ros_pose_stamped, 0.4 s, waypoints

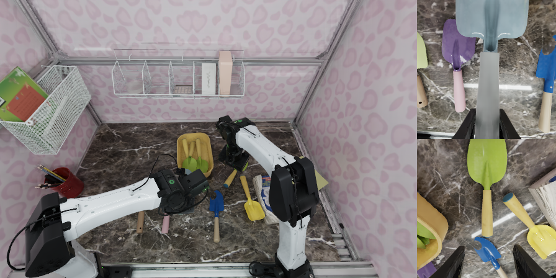R 366 -163 123, 6 -5 -100, -55 -84 1, 57. L 208 40 117, 22 4 -97, 0 -100 -3, 24. Camera -45 -59 803, 64 -1 -77, -1 -100 0
right_pose: {position: {x: 0.3660, y: -0.1631, z: 0.1228}, orientation: {x: 0.958, y: -0.284, z: 0.034, w: 0.016}}
right_gripper: {position: 0.0574}
left_pose: {position: {x: 0.2079, y: 0.0395, z: 0.1167}, orientation: {x: -0.994, y: -0.001, z: -0.110, w: 0.018}}
left_gripper: {position: 0.0240}

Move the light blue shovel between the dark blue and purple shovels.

right_pose: {position: {x: 0.3660, y: -0.1632, z: 0.1227}, orientation: {x: 0.958, y: -0.284, z: 0.034, w: 0.016}}
right_gripper: {position: 0.0569}
left_pose: {position: {x: 0.1475, y: 0.0104, z: 0.0847}, orientation: {x: -0.989, y: 0.009, z: -0.144, w: 0.018}}
left_gripper: {position: 0.0000}
